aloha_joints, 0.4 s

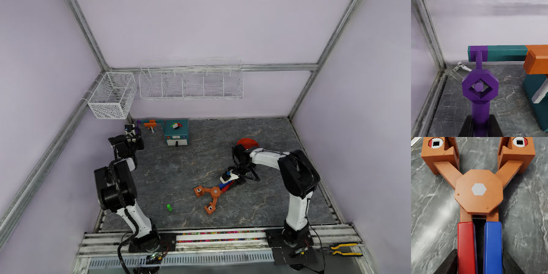R joints 27 113 69 -48 -45 -94, 244 -47 28, -35 61 -71, 87 49 0, 40. L joints 22 106 55 31 20 7, 500 437 143, 95 0 -31, 0 -100 0, 15. Camera -106 77 873, 63 -2 -78, -3 -100 0
[0.376, 1.844, 0.967, 0.546, 0.347, 0.116, 0.16, 0.463, 1.979, 1.199, -0.842, -0.778, -1.637, 0.42]

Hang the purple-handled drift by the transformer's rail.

[0.365, 1.889, 1.012, 0.549, 0.337, 0.106, 0.00, 0.466, 1.979, 1.201, -0.842, -0.752, -1.634, 0.00]
